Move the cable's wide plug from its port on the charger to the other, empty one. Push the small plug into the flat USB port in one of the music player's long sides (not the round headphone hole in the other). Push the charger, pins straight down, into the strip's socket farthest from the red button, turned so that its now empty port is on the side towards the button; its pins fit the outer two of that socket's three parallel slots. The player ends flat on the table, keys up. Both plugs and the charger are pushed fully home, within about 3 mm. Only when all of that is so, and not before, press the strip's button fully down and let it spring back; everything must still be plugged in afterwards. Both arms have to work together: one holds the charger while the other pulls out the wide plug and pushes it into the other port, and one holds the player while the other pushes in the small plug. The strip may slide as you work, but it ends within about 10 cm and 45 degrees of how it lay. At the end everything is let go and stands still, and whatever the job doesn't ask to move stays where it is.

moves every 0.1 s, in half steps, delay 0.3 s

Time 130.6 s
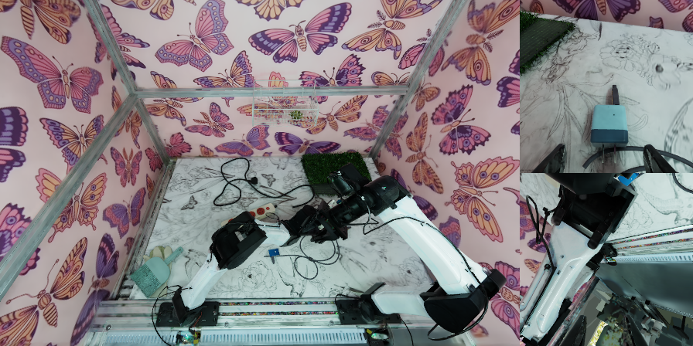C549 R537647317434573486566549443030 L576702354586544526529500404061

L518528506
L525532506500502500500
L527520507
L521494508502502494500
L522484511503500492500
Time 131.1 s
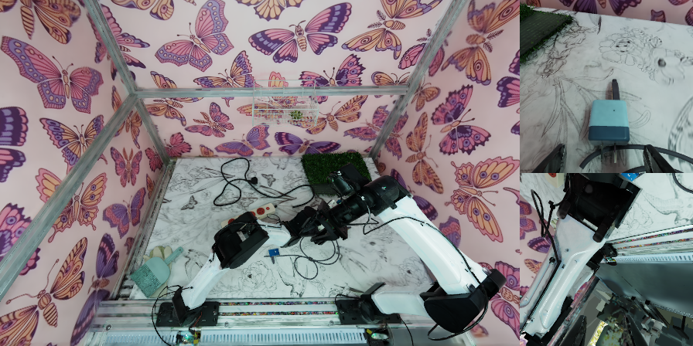C549 R537647317434573486566549443030 L576707354585546525529500404061

L522482511503500492500
L523490509503500492500
L520498507
L515498506
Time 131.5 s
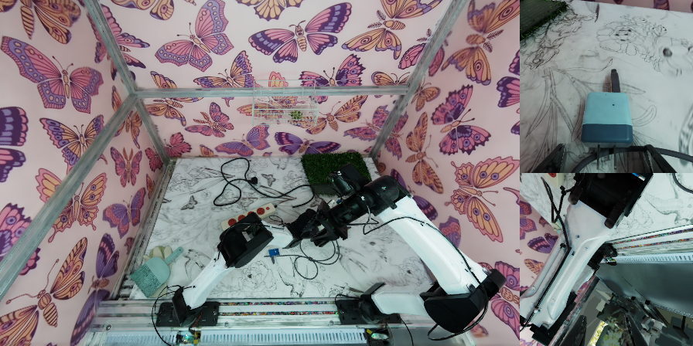C549 R537647317434573486566549443030 L578711355585547525528500404061

L515492506
L514496505
L513496507501500498492
L509496504501500498492
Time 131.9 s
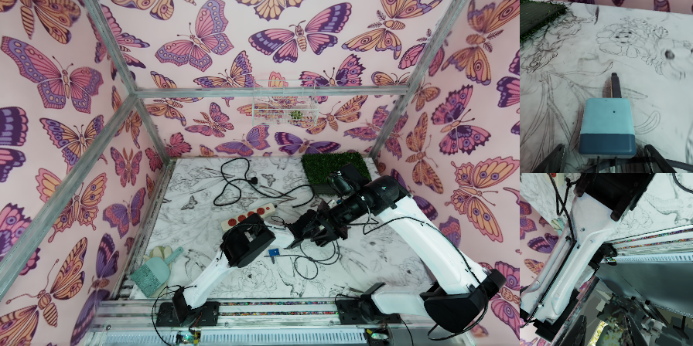C549 R537647317434573486566549443030 L580712355586545525528500404061

L506496505500500500495
L505496504
L505496504
L505496504
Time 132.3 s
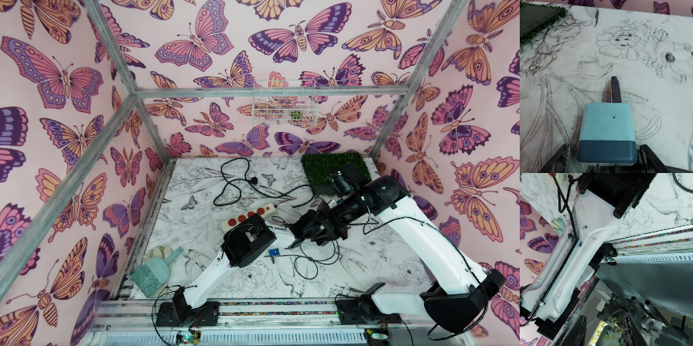C549 R537647317434573486566549443030 L581712355586544525528500404054

L503496502
L502496501
L502498501500500500460
L500498500500500500460
L500498500500500500460
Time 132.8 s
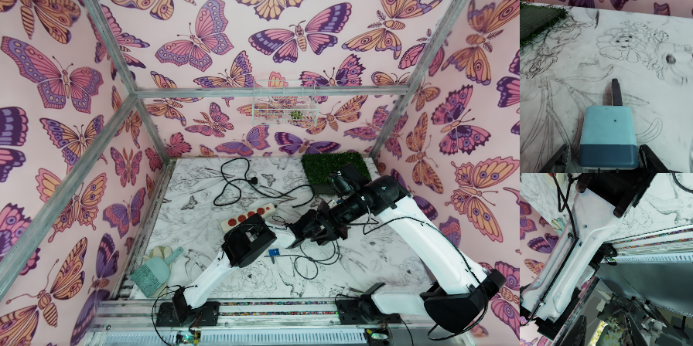C549 R537647317434573486566549443030 L582712356586544525528501404054

L500498500498500499460
L500498500498500499460
hold
hold
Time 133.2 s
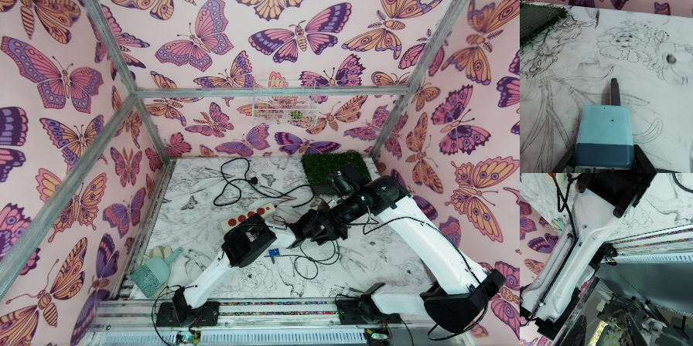C549 R537647317434573486566549443030 L582712356586544525528501404040

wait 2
L500480500
L500462500
R504502505509496501500 L496446499500502497490
R507502510515490503500 L491430499499504494490
R513506517528482506500 L481422496500508490490
R518508520539474508500 L473418493500510483490
R520512520545468510500 L461422496500512480490
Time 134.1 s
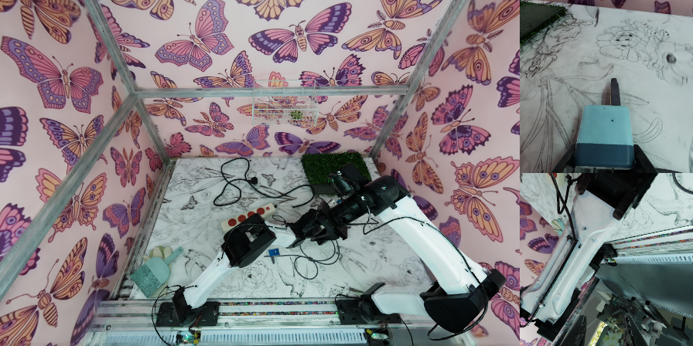C549 R537647317434574487566549444030 L582712356585546524528500404040

R522512518549466511500 L457428501502512477490
R520510517552464510500 L456426503503512475490
R517506515553462512500 L458418497503514472490
R515506516553460512500 L460412493504516471490
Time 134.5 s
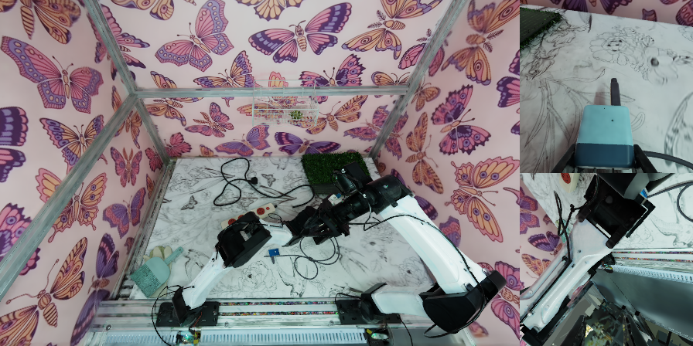C549 R540649321432573492569559458030 L578707354587545519523496403040

R515506516553460512500 L460408493505516469490
R513506512553460512500 L459410492507516470490
R512506511552458513500 L455414490507516470490
R510504510554458514500 L452418488506516472490
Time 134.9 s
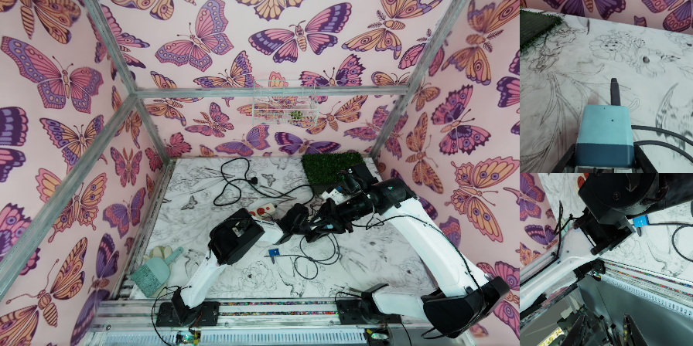C549 R544651326431572498571568483030 L570704353591539513518492402040

R510504510554458514500 L452418488506516472490
R509506509555458513500 L452420485507514473490
R507504507555458513500 L452420485507514473490
R505504506555460513500 L450422484507516473490
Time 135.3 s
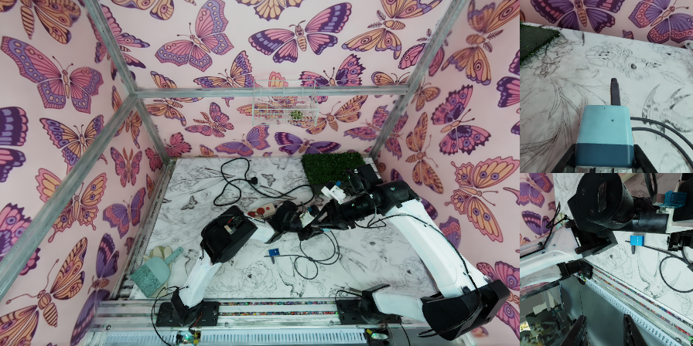C549 R547654330429570503570571510030 L563699352595532507512489401040

R505504506555460513500 L449424482507516473490
R505504506555460513500 L446426483507516473490
R505504506557460514500 L445430480509516474490
R504506505555460515500 L446430478509516474490
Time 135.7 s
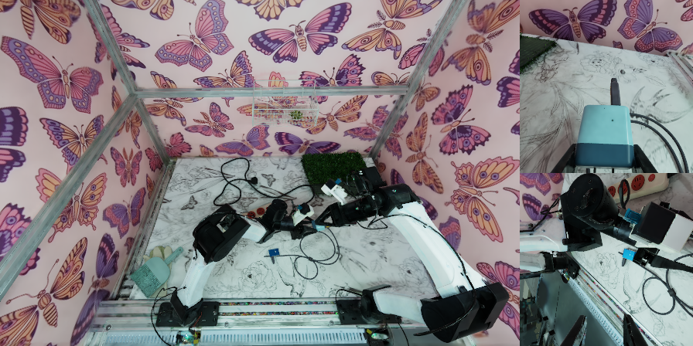C549 R550656333426567507564567538030 L556694351597524502505486401040

R502506504555460515500 L445430477510514475490
R500504503557462514500 L443430476509514477490
R500502503558462515500 L443432476509514477490
R500504500558464515500 L443432476511514478490
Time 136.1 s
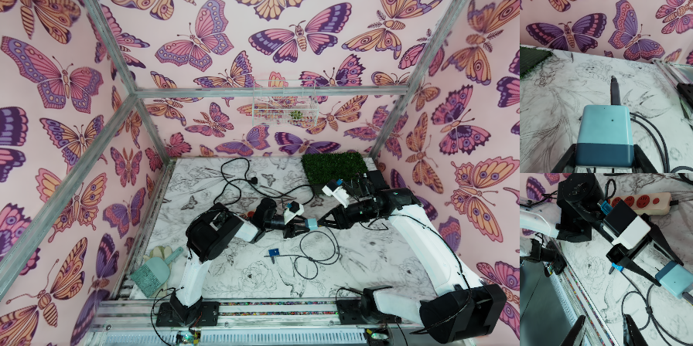C549 R552659336423562510554557562030 L549690349599516497499485401040

R500502500558464515500 L443438476511514478490
R498504499557464517500 L444438475511516481490
R496502499557464517500 L446438473511516481490
R487506498553466516500 L451436472510514483490
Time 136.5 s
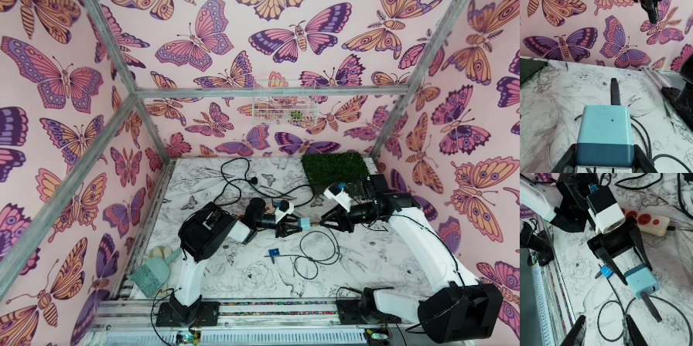C549 R554662339419557513542541581030 L541685348599509492493485401040

R478510499545468516500 L460440471512512484490
R480504498534476515500 L470450476509510487490
R477502498521484512500 L480462480509506491490
R472502494512488511500 L484472488507502493490
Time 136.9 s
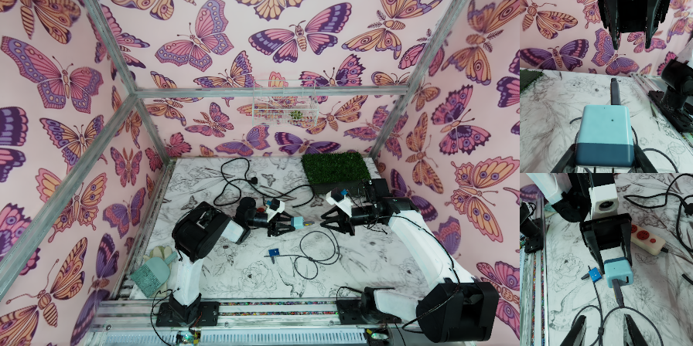C549 R554664341415551514528520594030 L534680346599502486487487402040

R469504492506492509500 L485476489506500495490
R471504492501494508500 L486476492506500495490
R476500492499496509500 L487478493505500496490
R477500494500498507500 L489480495505500496490
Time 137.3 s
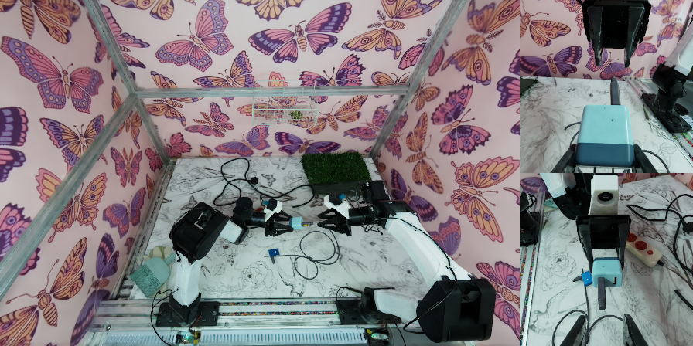C549 R552666342413547514521509597030 L533677344599499483483489402040

R480502493498498506500 L494488498
R485502489498498506500 L497498498
R491500491
R495500489
